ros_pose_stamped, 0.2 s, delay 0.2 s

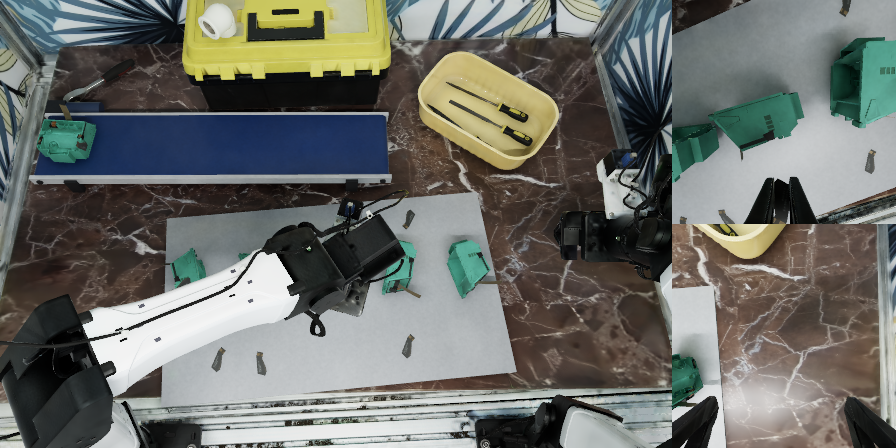R 283 -376 148, 43 -1 -90, -1 -100 1, 92. L 221 1 115, 28 -10 -96, -30 -95 1, 13. Camera -4 6 871, 39 -1 -92, -2 -100 0
right_pose: {position: {x: 0.2830, y: -0.3761, z: 0.1478}, orientation: {x: 0.975, y: -0.003, z: 0.223, w: 0.005}}
right_gripper: {position: 0.0923}
left_pose: {position: {x: 0.2211, y: 0.0012, z: 0.1152}, orientation: {x: 0.978, y: -0.148, z: 0.147, w: 0.029}}
left_gripper: {position: 0.0135}

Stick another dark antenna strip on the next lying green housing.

right_pose: {position: {x: 0.2830, y: -0.3761, z: 0.1477}, orientation: {x: 0.975, y: -0.003, z: 0.223, w: 0.004}}
right_gripper: {position: 0.0924}
left_pose: {position: {x: 0.2460, y: 0.0631, z: 0.1192}, orientation: {x: 0.988, y: 0.010, z: 0.152, w: -0.002}}
left_gripper: {position: 0.0095}
